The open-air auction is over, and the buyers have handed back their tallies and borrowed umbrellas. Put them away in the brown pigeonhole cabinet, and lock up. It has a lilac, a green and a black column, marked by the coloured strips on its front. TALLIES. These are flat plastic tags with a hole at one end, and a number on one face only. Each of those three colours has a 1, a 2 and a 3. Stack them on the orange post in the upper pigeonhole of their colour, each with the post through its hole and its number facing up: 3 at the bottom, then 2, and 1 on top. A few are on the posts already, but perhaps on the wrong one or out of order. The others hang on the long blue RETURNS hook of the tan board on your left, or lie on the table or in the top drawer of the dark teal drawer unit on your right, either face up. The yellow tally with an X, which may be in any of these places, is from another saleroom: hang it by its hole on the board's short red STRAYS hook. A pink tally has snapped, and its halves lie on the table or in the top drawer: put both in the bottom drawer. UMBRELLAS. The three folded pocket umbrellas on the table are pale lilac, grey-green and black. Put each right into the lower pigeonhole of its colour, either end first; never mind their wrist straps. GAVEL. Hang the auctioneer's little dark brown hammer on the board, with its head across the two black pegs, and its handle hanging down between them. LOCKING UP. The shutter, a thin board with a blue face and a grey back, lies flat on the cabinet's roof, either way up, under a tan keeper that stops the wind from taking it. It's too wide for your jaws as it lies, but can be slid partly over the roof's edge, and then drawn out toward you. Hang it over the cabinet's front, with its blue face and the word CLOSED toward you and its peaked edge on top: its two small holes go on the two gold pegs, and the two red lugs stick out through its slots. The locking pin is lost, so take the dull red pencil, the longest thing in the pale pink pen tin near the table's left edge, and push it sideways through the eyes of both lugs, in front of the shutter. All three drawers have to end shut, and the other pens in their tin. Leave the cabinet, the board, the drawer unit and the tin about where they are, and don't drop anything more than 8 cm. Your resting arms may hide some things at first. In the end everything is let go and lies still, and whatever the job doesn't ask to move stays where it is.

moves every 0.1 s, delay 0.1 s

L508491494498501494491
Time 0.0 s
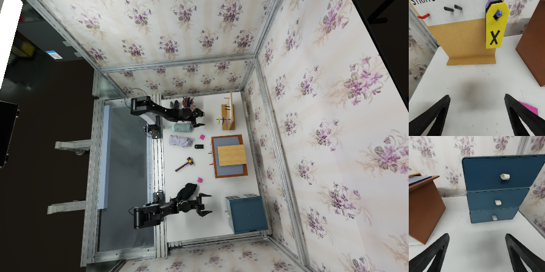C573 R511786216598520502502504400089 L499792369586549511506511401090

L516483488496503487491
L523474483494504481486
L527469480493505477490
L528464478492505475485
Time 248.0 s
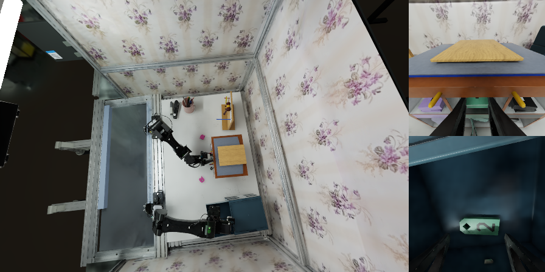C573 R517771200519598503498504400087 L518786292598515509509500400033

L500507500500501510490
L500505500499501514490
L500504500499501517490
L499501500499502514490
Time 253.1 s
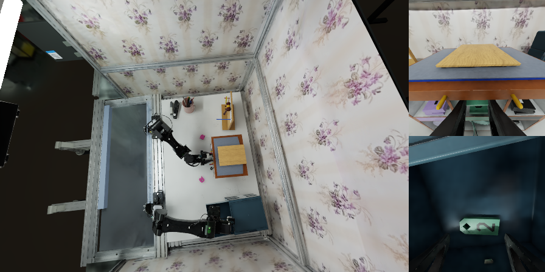C573 R517771200519598503498504400087 L517783293599510509509500400033

L501506498
L501506498
L500505498
L500503498
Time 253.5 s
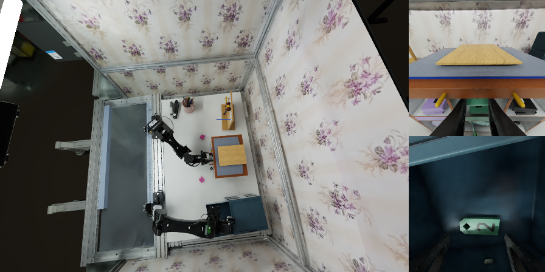C573 R517771200519598503498504400087 L518784293599510509509500400033

L500501498
L501501498
hold
L500502500
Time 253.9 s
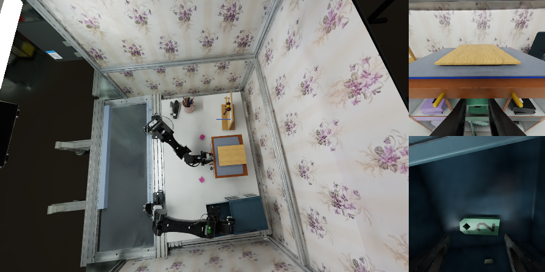C573 R517771200519598503498504400087 L518783293599509509509499400033

L500504500
L500503500
L500502500
hold
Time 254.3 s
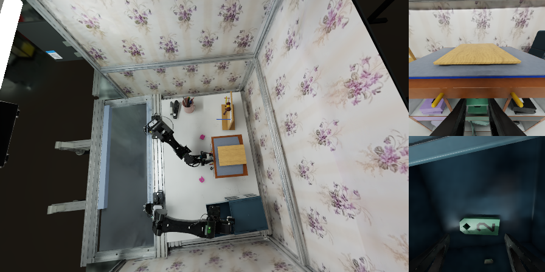C573 R517771200519598503498504400087 L518784293599510509509500400033

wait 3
L497500500
L494500499
L493500500
L491500500
L489500502
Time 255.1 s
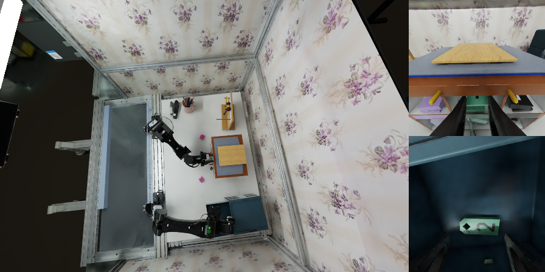C573 R517771200519598503498504400087 L517785291599511508508501400033

L490499503
L490496504
L490493504
L490492505498498498490
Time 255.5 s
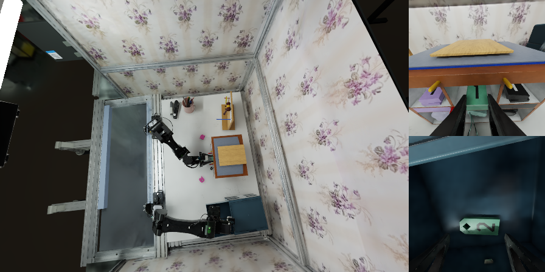C573 R517771200519598503498504400087 L514787291599512507507503400033

L489491505498499498490
L489489505498499498490
L491486505497498497490
L494482504496498496490
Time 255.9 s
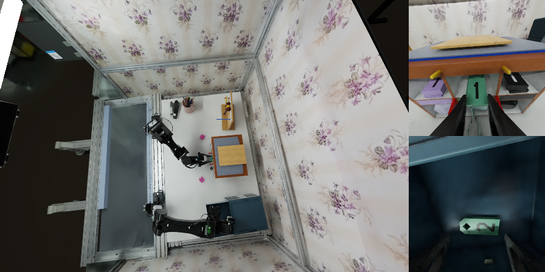C573 R517771200519598503498504400087 L512789291599514507507505400033

L495481504495498496490
L496481505495498496490
L497481505495498496490
L497481505496498496490
L497481505496498496490
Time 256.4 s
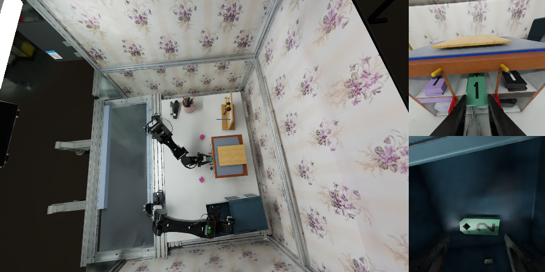C573 R517771200519598503498504400087 L511789291599513508507505400033

L498483504496499496490
L499489502497499497490
L499497501
L499502501
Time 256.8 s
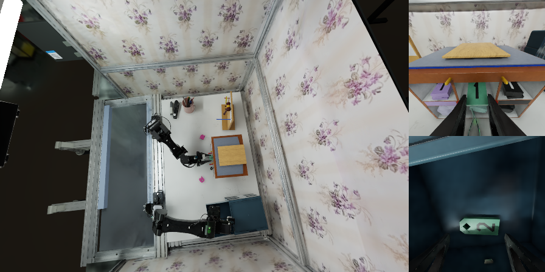C573 R517771200519598503498504400087 L511784292599510509509500400033

L500503500
L500503500
L500502500
L500502500
L500502499
L500502499
L500502500
hold
L500502499
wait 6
R505504499498501498500 L486502499
R510507497497501495500 L471503498
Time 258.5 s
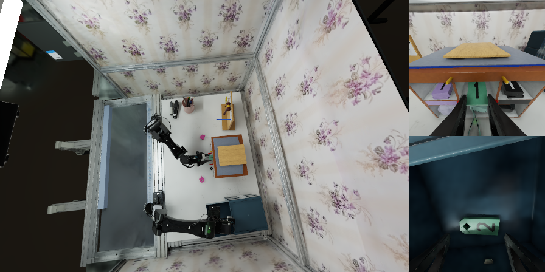C573 R517772200518598503498503400087 L510784292599510509509501400033

R511508497497501494500 L468502499
R511508498497501494500 L466493503
R508508499498501495500 L466484508496498497490
R506506500499501496500 L475483510495497497490
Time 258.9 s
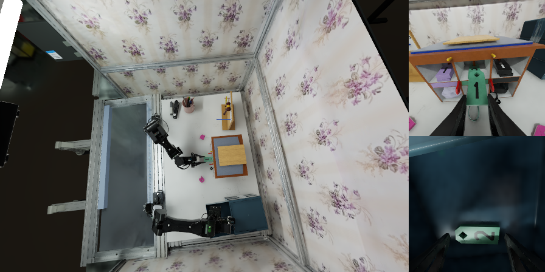C573 R518775199521598500497501400087 L498788291599513506505505400033

R504503501 L484484522495497497490
R504499501 L492487535496497497490
R503498501 L493490543497497498490
R503498501 L495487544497498498490
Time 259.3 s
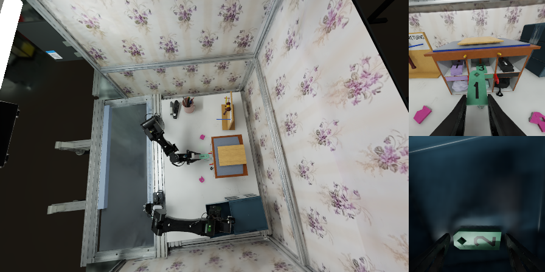C573 R519777199522598500497501400087 L492787299599513508508505400033

R503499501 L495485541496500497490
R503499501 L495486537497501497490
R503498501 L495488537497501497490
R502498500 L495489536498502498490
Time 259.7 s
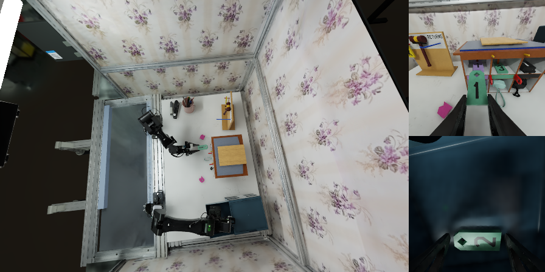C573 R519777199523597500497501400087 L490785313599512510510502401033

L495489534498502498490
L497489522499503497490
L498490516499503497490
L498493514500503498490
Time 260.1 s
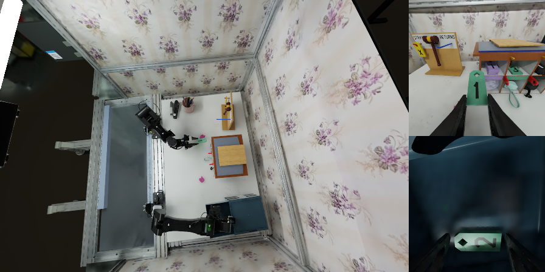C573 R519777199523597500497501400087 L488784323599512510510501401033

L498492517
L498491515
L499492511500502498490
L499494509
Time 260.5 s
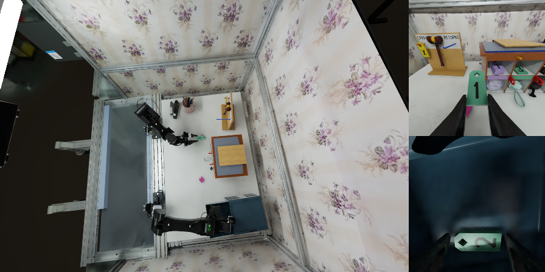C573 R519777199523597500497501400087 L487784329599512510510501401033

L499494508
L499493509
L499493508
L500493507
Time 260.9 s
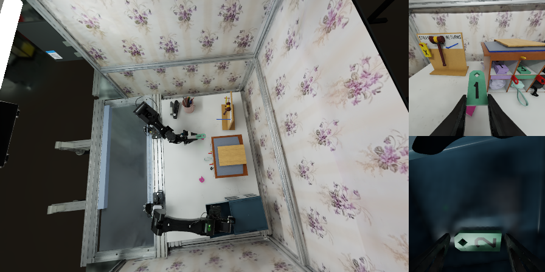C573 R519777199523597500497501400087 L486783332599512510510501400033

L500494504
L500494502
L500495501
L500495501
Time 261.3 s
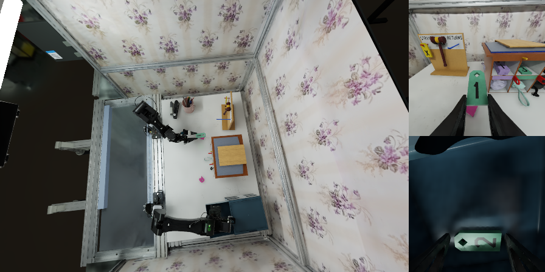C573 R519776199523597500497501400087 L486783332599512509509501400033

L501495502
L501495502
L501496501
L500497500
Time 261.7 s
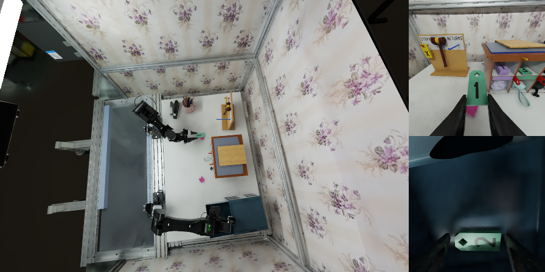C573 R519776199524597500497501400087 L486782333599511509509501400033

hold
hold
hold
hold
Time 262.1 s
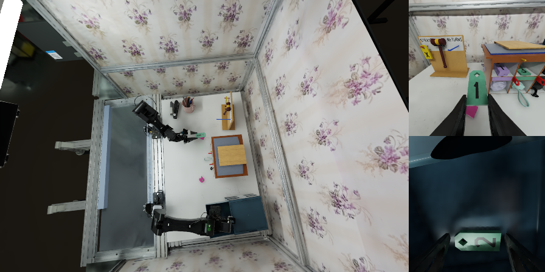C573 R519776199524597500497501400087 L486782332599511508508501400033

R499501500500500500473
R499501500500500500473
R499501500500500500485
R500502500500500501489
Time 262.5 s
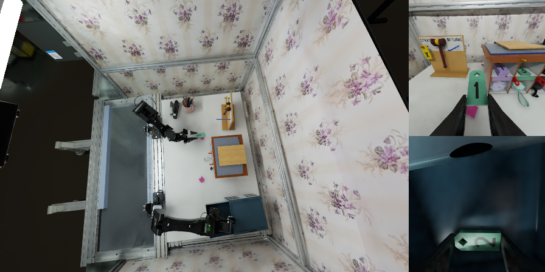C573 R519776199524597500497501400071 L486782332599510508508501400033

R500502500500500501489
R500502500500500501489
R500490501
R501478501
R502463502500500497490
R501459503500500496490
